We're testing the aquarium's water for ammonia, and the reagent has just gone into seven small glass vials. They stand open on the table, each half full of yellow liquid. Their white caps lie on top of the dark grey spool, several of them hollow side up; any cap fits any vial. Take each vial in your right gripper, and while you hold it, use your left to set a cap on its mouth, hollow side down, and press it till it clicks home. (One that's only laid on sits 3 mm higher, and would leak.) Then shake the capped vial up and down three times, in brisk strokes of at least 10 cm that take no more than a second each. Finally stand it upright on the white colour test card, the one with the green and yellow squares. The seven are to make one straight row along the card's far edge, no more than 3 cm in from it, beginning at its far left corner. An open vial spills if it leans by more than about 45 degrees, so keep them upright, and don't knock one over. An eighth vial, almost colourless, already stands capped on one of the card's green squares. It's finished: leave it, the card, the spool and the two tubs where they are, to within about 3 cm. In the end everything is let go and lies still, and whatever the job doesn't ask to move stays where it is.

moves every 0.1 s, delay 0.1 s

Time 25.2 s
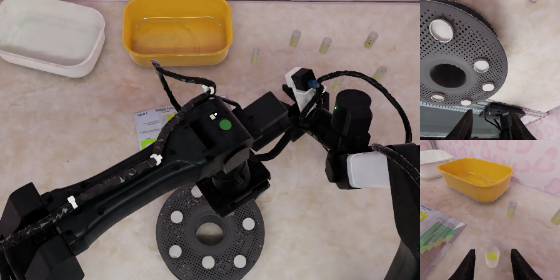C567 R538704359440534573577500564042 L519687295525595481583489555042

L505504479487498503500
L503504481488498503500
L502504484489498503500
L499506485490498504500
L499507485490499504500
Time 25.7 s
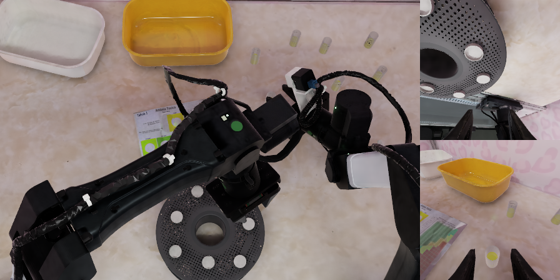C567 R538704359440534573577500564042 L522688293527593474582492557042

L498509487491499504500
L497510488492499504500
L496508489494499504500
L495506489494499504500
L494507488494500504500
